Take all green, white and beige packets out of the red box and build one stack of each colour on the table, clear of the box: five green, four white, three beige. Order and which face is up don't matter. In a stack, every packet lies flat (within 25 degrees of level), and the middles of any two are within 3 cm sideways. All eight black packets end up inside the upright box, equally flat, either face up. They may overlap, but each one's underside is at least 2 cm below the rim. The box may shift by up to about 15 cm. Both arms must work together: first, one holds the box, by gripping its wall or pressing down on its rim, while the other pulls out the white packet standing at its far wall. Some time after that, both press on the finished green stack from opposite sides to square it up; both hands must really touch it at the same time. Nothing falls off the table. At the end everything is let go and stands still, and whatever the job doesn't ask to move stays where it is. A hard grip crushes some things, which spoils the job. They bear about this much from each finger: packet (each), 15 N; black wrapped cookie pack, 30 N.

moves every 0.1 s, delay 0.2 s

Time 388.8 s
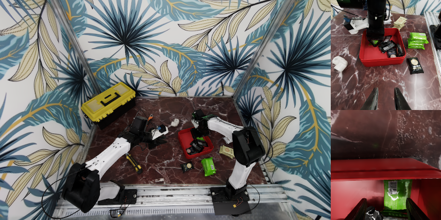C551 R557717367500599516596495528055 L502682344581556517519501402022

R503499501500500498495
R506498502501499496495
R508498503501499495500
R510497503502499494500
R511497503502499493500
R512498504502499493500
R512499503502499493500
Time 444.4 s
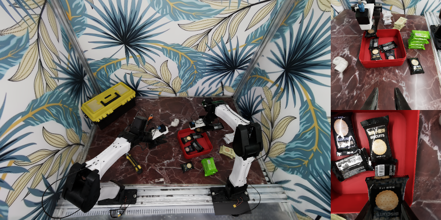C551 R562704372479598498474496596036 L502682344581555517519502402022

R495506497
R497504498
R498503498
R498503498
R499503498
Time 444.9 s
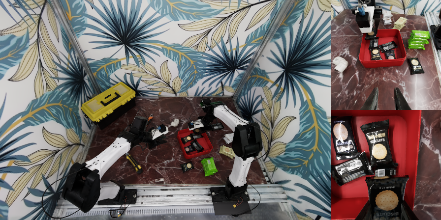C551 R560705371479598498474496597036 L502682344581555517519502402022

R499502498
hold
hold
hold
hold
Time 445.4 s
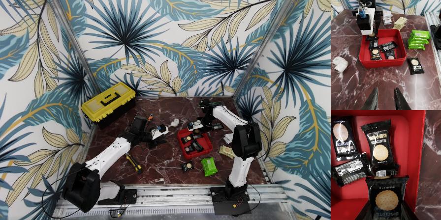C551 R560706371481598498474497596036 L502682344581555517519502402022

hold
hold
R499511500500499500500
R499522501
R498528501500498500500
R498530504
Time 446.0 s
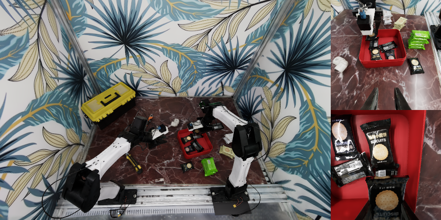C551 R560707371481598498474497596036 L502682344581555517519502402022

R498526505
R498525504
R499520503
R499517502
R500514500498498499514
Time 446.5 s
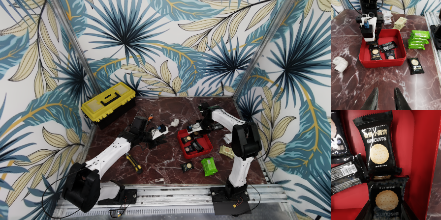C551 R559713371481598500473495596036 L502682344581555517519502402022

R500514499497498499511
R500514498497498499505
R500513498496498499500
R500511498497498499500
R500507499
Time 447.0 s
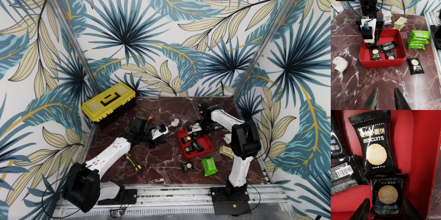C551 R559715371481598500473494596047 L502682344581555517519502402022

R500486500
R500469500
R504448501500501500513
R508433501500502500513
R522447503499503500507
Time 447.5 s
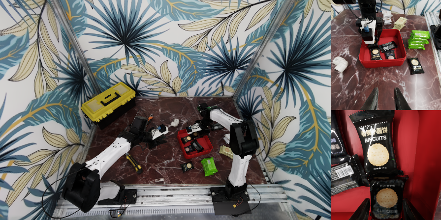C551 R559714372482598498471497596049 L502682344581555517519502402022

R536468504498503500500
R547489504496504500500
R537496502496503500500
R531501507
R531504510498501501500
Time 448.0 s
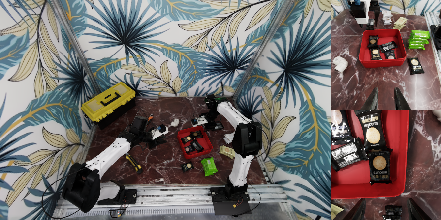C551 R568701377482598499475496597059 L502682344581555517519502402022

R537506514
R532504511
R533503511498502501500
R532503511
R534504513498501501500
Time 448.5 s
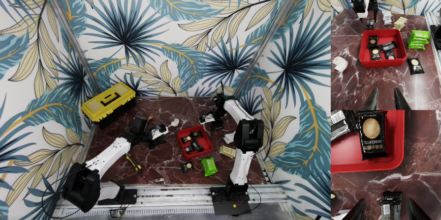C551 R581705382482598499477497597059 L502682344581555517519502402022

R531504508498502501500
R526506504497502501500
R520506502497501501500
R517507503
R516507502498502501500
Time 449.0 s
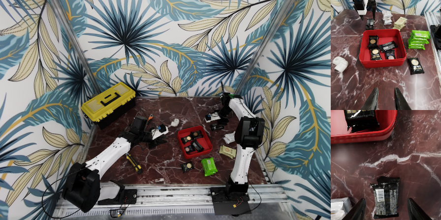C551 R591708388482598498478498598059 L502682344581555517519502402022

R514505501498502501500
R513502502
R512502503
R512502501
R512503501499503501500
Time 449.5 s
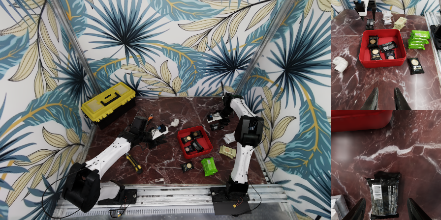C551 R595711389482598497478499598059 L502682344581555517519502402022

R511502501499503501500
R509500502
R506498501
R505497501
R505497500
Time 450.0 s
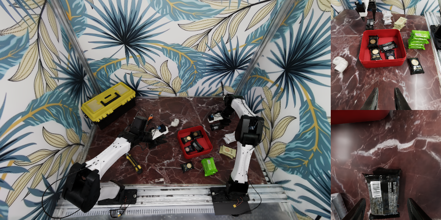C551 R598713390482598497479500598059 L502682344581555517519502402022

R505497500
R504498499
R502500497
R500500497
R498500498
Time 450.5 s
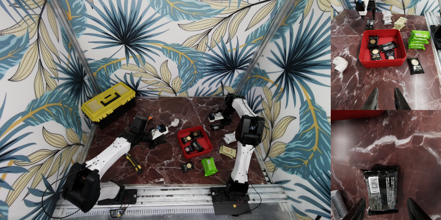C551 R599712391482598498480499598059 L502682344581555517519502402022

R498500499
hold
hold
hold
hold
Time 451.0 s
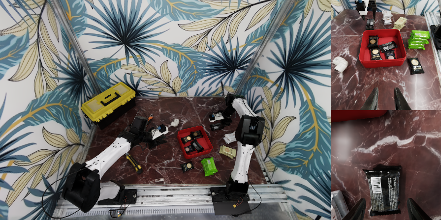C551 R599712390481598496480500598059 L502682344581555517519502402022

R501501498500498499500
R503503496499497498500
R503503496499497498500
R503504496499498498500
R503505496
R503506496
R503507496
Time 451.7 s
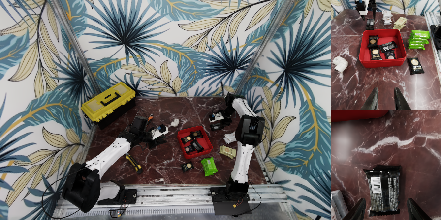C551 R599712390481598496479499598059 L502682344581555517519502402022

R503510496
R503512497
R503512498
R504513500
R504514500
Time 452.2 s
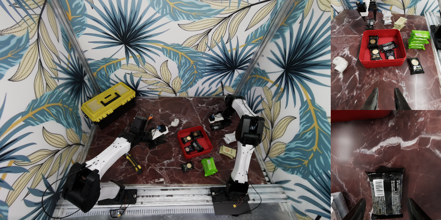C551 R599714389481598495479501598059 L502682344581555517519502402022

R504513501
R503511500
R504509501
R504507500
R503506500500499498495
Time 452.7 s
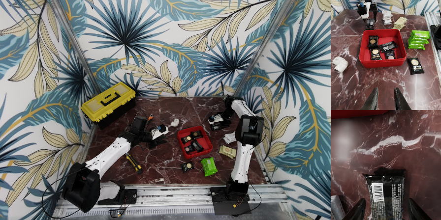C551 R599716389481598495479501598059 L502682344581555517519502402022

R503506499500499498495
R503506499500499498495
R503505499500499498495
R503503500500499498495
R502502501501499498495
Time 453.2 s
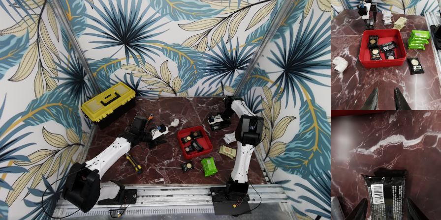C551 R599717389481598495478501598052 L502682344581555517519502402022

R501501500500500499495
R500500500500500500495
R500499500500500500495
R500499500500500500495
R500499500500500500495
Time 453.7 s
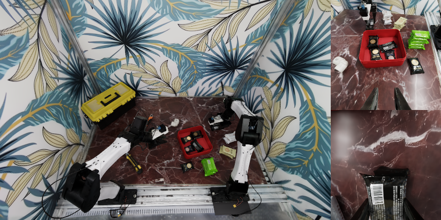C551 R600718389483598495478501598044 L502682344581555517519502402022

hold
hold
R499499500500500500508
hold
hold
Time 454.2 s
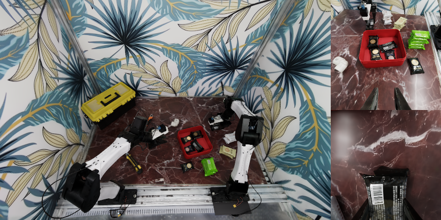C551 R600718389483598495478501598042 L502682344581555517519502402022

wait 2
R500489500
R500480500
R496459498500499500500
R491443495500497501500
R478449487499496501500
R466461479498495501500
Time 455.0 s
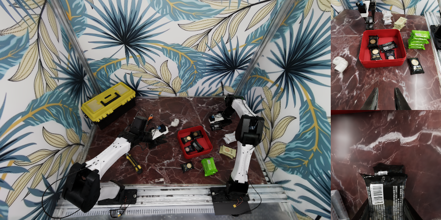C551 R600713390483598496478500597042 L502682344581555517519502402022

R456472473498495501500
R453479474499496501500
R456483477501498501500
R458486481502499501500
R457488485504499501500
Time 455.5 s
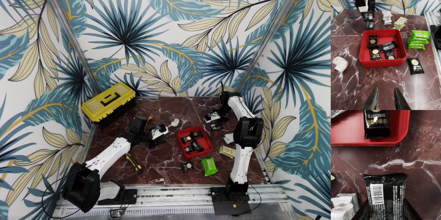C551 R589704385483598492471503596042 L502682344581555517519502402022

R456488488505499501500
R455488488505500502500
R456487488505500502500
R456488487505500502500
R455488487505500503500
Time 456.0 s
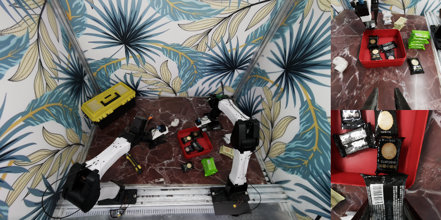C551 R571703375485598489465505593042 L502682344581555517519502402022

R455488487505500503500
R456488487505500503500
R460488488504501503500
R469488491504501503500
R476493494504502503500
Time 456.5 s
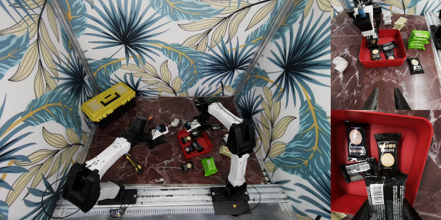C551 R554703369486598489460504592042 L502682344581555517519502402022

R481497495504502503500
R483499496504501504500
R483498497504500504500
R485496499504500504500
R485495499504500504500
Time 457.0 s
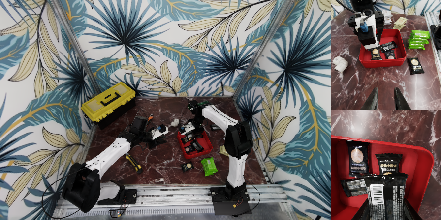C551 R547705365487598489459505591042 L502682344581555517519502402022

R486496499504500504500
R487497498503500504500
R487497498503500504500
R489496499503500503500
R490494499503501503500
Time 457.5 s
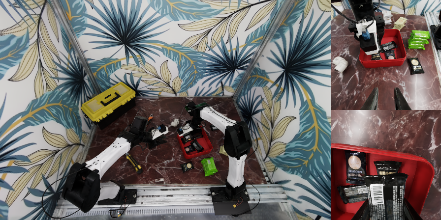C551 R544707364486599490458503591042 L502682344581555517519502402022

R492493499502501503500
R493494500502501503500
R494494499502501503500
R494494499502500503500
R495493499502500503500
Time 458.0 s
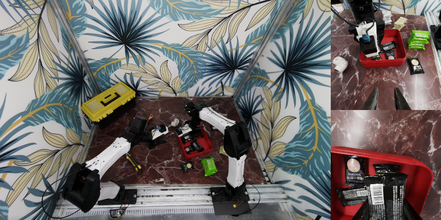C551 R542707364486599491458502591042 L502682344581555517519502402022

R495492500502500503500
R496493501502500503500
R498496500
hold
hold
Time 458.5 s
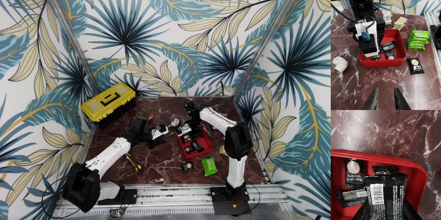C551 R541706364483598493458500591042 L502682344581555517519502402022

hold
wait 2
R500511500
R500520500
R500525500499500499500
R499525502
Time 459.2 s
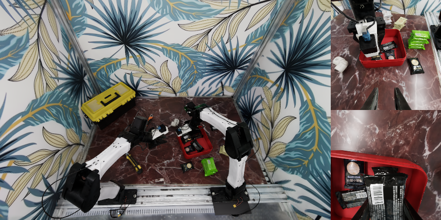C551 R541707364483598493458500591042 L502682344581555517519502402022

R498522504
R499522503
R499518502
R499516501
R500514500498500498514
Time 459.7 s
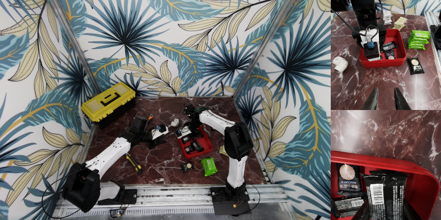C551 R541712364482598494458498591042 L502682344581555517519502402022

R501514499498500498509
R501514498497500498500
R502513498497500498500
R501510499497500498500
R501506499
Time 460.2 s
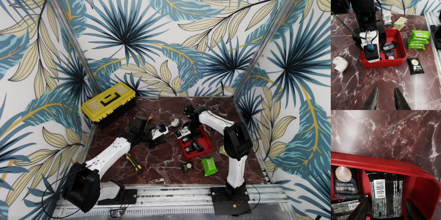C551 R541714364482598494458498591051 L502682344581555517519502402022

R501502500
R500484501
R500468501
R505447503501502500508
R511433503500503500508
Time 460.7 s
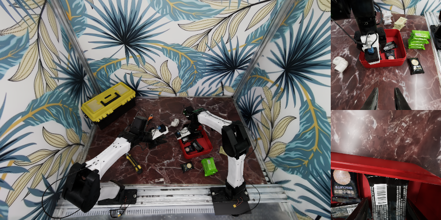C551 R541715364483598492458500591051 L502682344581555517519502402022

R526447504500505499505
R539464506499505499500
R551482507498506499500
R540489506499504499500
R535491508500502500500
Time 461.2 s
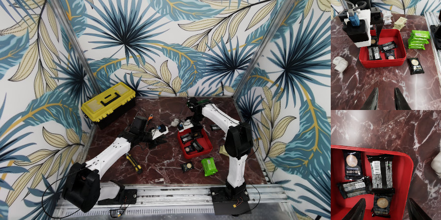C551 R545700368482598493463499593059 L502682344581555517519502402022

R536492510501501500500
R541494513501501500500
R535494512
R535497513501501500500
R536501512500501500500
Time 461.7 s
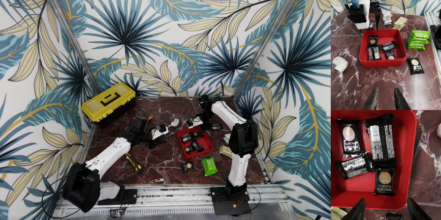C551 R560700373482598494469500595059 L502682344581555517519502402022

R541503514499501500500
R535501511
R535500511499501500500
R535500510499501500500
R540501513499502500500
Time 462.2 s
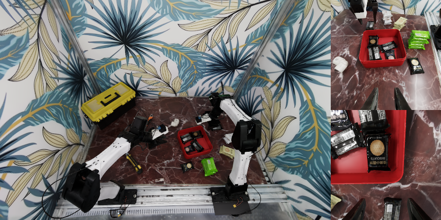C551 R574701380482598496474499596059 L502682344581555517519502402022

R534501509
R535504508499501500500
R535506508499501500500
R538507511499502501500
R533506508
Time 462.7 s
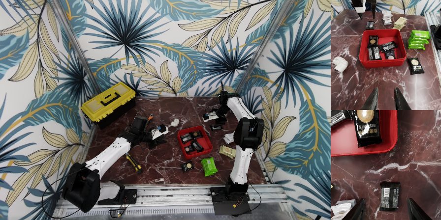C551 R586703386482598497478499597059 L502682344581555517519502402022

R524511503498502501500
R513514499
R509516499499501501500
R508517500
R507517501
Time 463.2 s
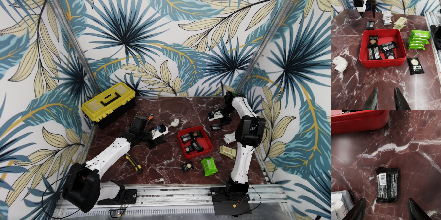C551 R596708389482598497482499598059 L502682344581555517519502402022

R508514502500501500500
R508512501
R509511500
R509511500500502501500
R510512500
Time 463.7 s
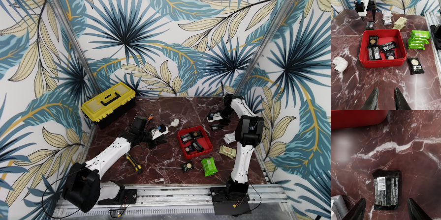C551 R596713390482598497482499598059 L502682344581555517519502402022

R508510499
R506507499
R505504499
R505503498
R505503498
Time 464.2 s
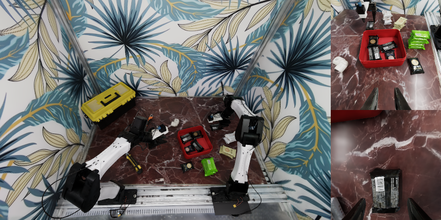C551 R598715390482598498483499599059 L502682344581555517519502402022

R504503498
R502502498
hold
hold
hold
